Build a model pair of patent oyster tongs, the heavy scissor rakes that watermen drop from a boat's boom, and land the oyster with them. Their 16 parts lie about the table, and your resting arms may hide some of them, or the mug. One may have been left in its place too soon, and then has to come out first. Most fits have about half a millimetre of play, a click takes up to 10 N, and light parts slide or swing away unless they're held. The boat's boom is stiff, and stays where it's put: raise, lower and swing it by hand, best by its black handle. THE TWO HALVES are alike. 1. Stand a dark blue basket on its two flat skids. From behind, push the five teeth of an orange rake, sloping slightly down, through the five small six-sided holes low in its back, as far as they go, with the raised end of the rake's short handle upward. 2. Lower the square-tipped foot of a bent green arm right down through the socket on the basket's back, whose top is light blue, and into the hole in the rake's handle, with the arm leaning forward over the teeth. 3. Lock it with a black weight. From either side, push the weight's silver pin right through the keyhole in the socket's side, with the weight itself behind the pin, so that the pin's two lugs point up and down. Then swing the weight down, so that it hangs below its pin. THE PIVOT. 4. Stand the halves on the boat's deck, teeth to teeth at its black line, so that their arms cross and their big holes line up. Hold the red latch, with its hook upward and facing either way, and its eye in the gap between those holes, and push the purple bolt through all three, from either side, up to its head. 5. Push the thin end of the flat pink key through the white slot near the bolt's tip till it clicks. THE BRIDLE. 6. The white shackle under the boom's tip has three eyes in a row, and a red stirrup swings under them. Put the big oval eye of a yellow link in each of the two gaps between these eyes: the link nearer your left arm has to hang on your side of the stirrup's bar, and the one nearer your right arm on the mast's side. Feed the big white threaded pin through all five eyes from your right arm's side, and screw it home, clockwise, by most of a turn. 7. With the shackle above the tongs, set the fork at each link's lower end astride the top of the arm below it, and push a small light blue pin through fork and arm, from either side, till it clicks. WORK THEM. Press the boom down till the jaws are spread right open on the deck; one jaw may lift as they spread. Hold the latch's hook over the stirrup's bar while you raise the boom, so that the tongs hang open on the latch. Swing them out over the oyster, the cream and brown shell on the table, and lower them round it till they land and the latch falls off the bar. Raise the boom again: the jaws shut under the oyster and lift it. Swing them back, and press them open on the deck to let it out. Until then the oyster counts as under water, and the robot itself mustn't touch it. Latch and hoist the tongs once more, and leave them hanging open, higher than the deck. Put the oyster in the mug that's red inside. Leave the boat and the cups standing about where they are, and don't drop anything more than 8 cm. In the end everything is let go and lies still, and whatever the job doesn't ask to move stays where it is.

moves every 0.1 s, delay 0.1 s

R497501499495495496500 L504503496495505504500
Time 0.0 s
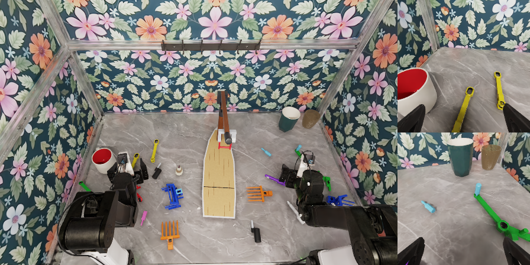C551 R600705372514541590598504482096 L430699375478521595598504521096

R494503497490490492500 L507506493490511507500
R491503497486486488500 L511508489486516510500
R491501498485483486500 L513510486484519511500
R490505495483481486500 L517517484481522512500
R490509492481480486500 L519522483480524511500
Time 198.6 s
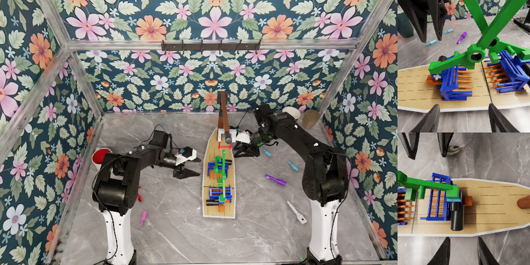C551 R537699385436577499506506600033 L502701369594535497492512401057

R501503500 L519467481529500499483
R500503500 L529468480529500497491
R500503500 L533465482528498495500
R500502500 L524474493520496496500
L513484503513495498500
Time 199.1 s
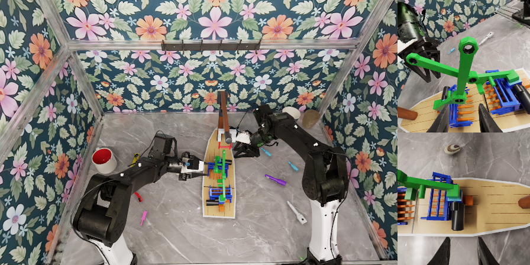C551 R537700385436577498506507600033 L511687358595530504489545411037

L504495510507495499500
L500503508503495501500
L499504506501496501500
L499505504500496501500
L499505503500497501500
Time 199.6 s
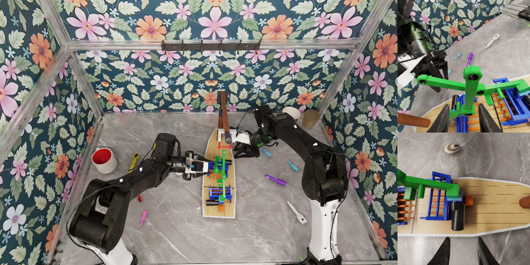C551 R537700385437577498506507600033 L513683359596528508492553416037

L499504501
hold
hold
hold
hold
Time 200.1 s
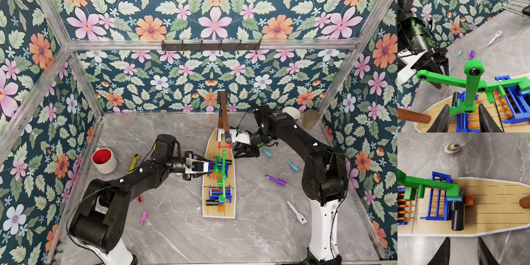C551 R537700385437577498506507600033 L513684360595529510493553415037

L505504500500500499500
L508507501
L510510502500499498500
L510511502
L508511502
L507509503
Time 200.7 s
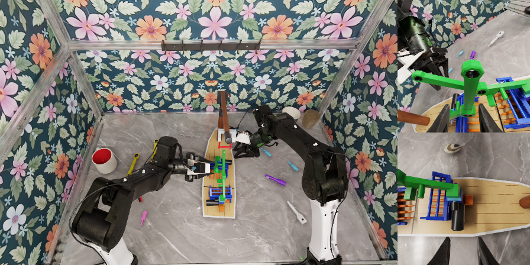C551 R537700385437577498506507600033 L515686360596527512495553416037

L508509503
L509511502
L508511502
L506509501
L503507501
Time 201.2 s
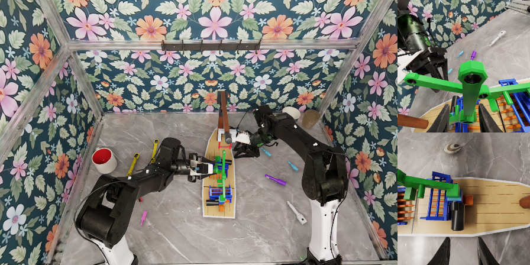C551 R537700385437577498506507600033 L517687360596527512496554416037

L502506501
L502507500
L502507500
L502506500
L501504500
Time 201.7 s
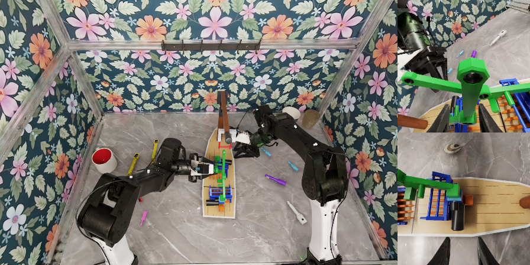C551 R537700385437577498506507600033 L518688361596527512496554416037

hold
hold
hold
hold
L500500500500500499463
L500500500500500499463
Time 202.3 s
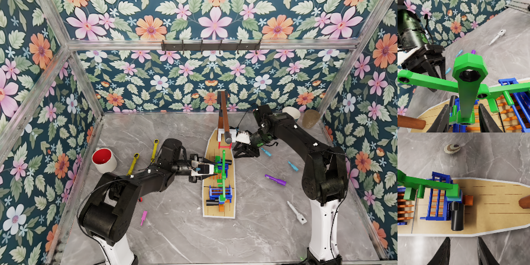C551 R537700385436577498506507600033 L518689361595527512495553415037

L500500500500500500484
L500499500500500500489
L500499500500500500489
L500499500500500500489
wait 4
L501499495500498500490
L502499489500497500490
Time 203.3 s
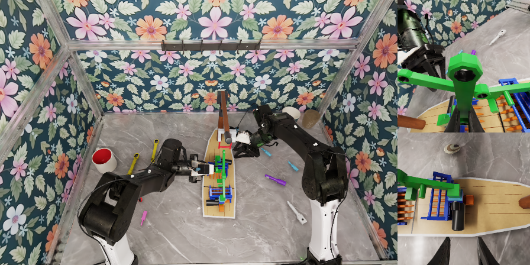C551 R537700385436577498506507600033 L518689361596527512496553415011

L502499486500495500490
L502498484499495500490
L501498487498495500490
L500498491498496500490
L500499492498496500490
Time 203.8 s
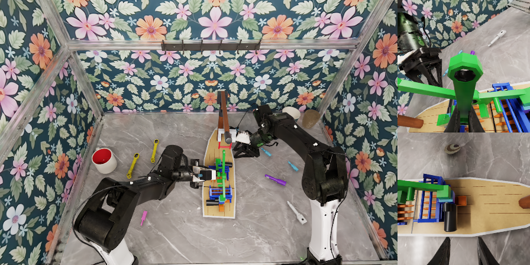C551 R537700385436577498506507600033 L519689356595527516499554416012

L500499491499496500490
L501499489499496500490
L500499490498497500490
L500499494498498500490
L499499497
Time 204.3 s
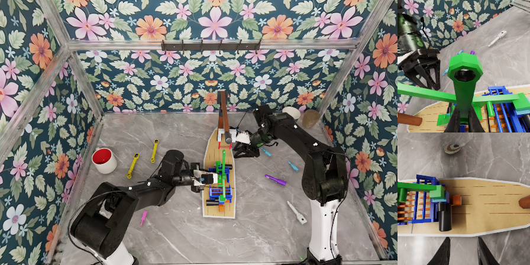C551 R537700385436577498506507600033 L520690354594527519502554416012

L499499497
L499499497
L499499497
L499499497
L499500498
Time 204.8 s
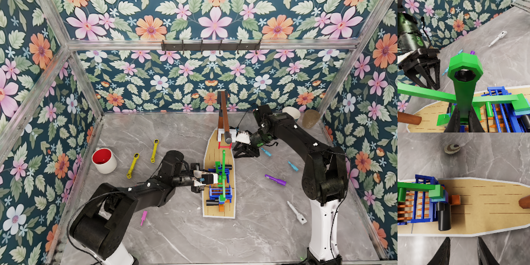C551 R537700385436577498506507600033 L519689353594527520503553415012

hold
hold
hold
R514505497500503501500 L500500500500500500514
R528509493501507502500 L500500500500500500514
R539512489501510502500 L500500500500500500512
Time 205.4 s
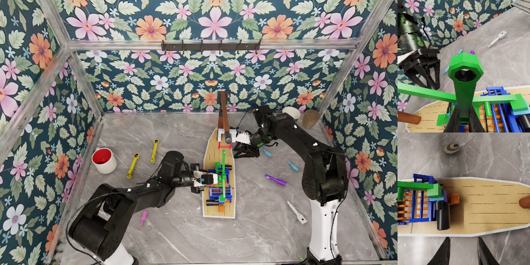C551 R537700385436577498506507600033 L519689353594527520503553415012

R534499492503509503500 L500498501
R531488497508508504500 L501497501
R530487495509508504500 L501497501
R534494487507509504500 L501497501
R528494490506508504500 L500497501
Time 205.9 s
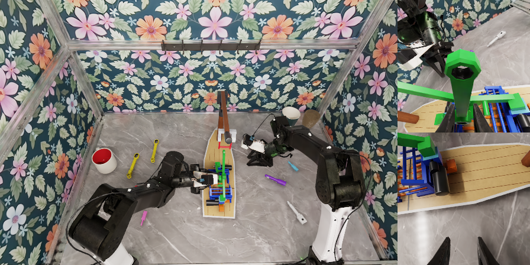C551 R554709380437577505520509598033 L519690352594528520503551414024

R529495491507508504509 L493495500
R529496489507508504509 L485493498
R533498485507509504505 L479492496
R528495488507507503500 L481496495
R527495488508506503500 L483501495
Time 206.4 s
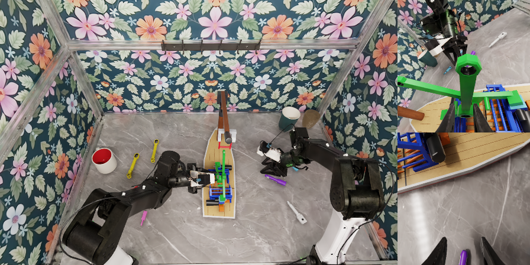C551 R568712374436576515533509594041 L516687352594526522505554416024

R527496486508506503500 L485504494498502501500
R531499480507508503500 L484504494497501501500
R526498484507507503500 L487502495
R525498483507506502500 L486504498496498502500
R525499481508506502500 L483509500495496504500
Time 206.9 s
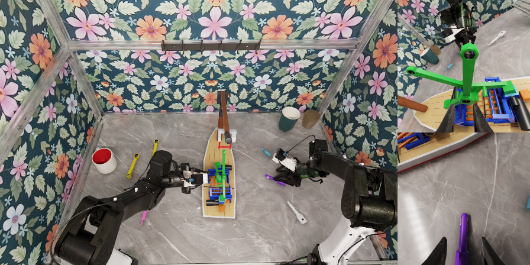C551 R580715369437574525544507589041 L511686352594527523505553415024

R529501477508508502500 L479512502493493505500
R524499481507506502500 L481512503494493505500
R511494490507502501500 L474515506491489507500
R500491497506499501500 L466519509488485509500
R496491497505498501500 L456522510485481511500
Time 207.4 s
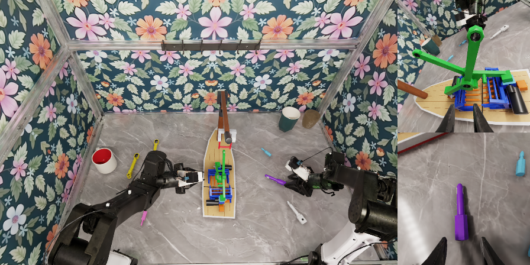C551 R592718363440572535554504584041 L504687353590532529511548413024

R495492496504498501500 L453525508484479513500
R495493496503498501500 L452527505482479513500
R495493495503498501500 L451528504481479514500
R496494496 L464522502485486510500
R497497497 L464519501485486510500
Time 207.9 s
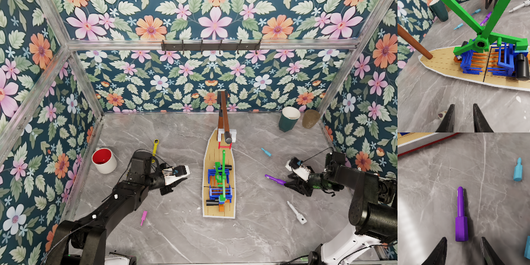C551 R591717363439571536553502585041 L488692356577548543527536411024

R499499499 L462515502486485510500
L469509503490488509500
L466509502489487509500
L462510500487486510500
L468508501490489508500
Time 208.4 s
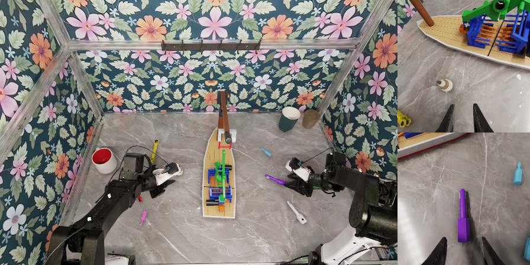C551 R590716362439570537552500586041 L475699356562564546541524412024

L465509499488488509507
L462510496486487510507
L468508497488490508500
L465510495486489509500
L462514492483488510500
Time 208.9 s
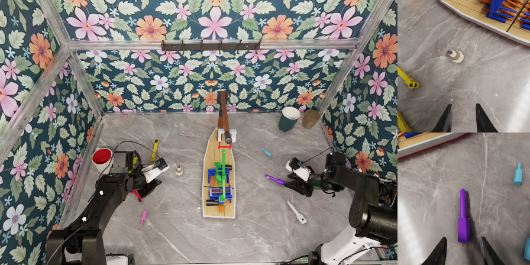C551 R590716362439570537552500586041 L462701356548574547553518417030

L468512494485490508500
L464512492484489508500
L461513489482488509500
L468511491485491507500
L469511489484491507500
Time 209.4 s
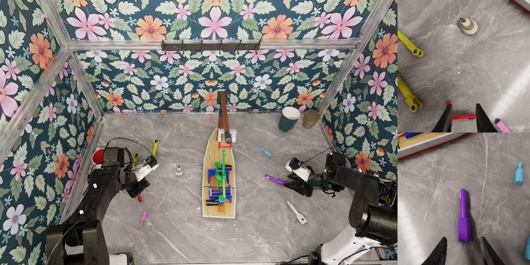C551 R590716362438570536552501586041 L448704355532586540565510425030

L471510487484492506500
L469509488484491506500
L477507490487494505500
L481507490488496504500
L483506490489496503500
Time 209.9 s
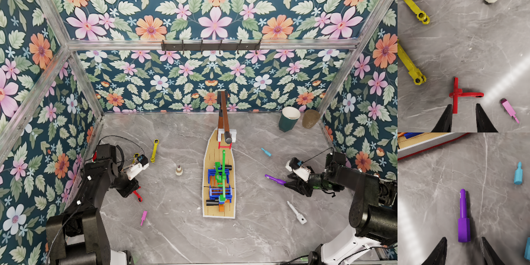C551 R590715362439570537552501586041 L439706352522593530572505431030

L483506491489496503500
L485505492490496503500
L487505493491497502500
L487504493491497502500
L487504493491497502500
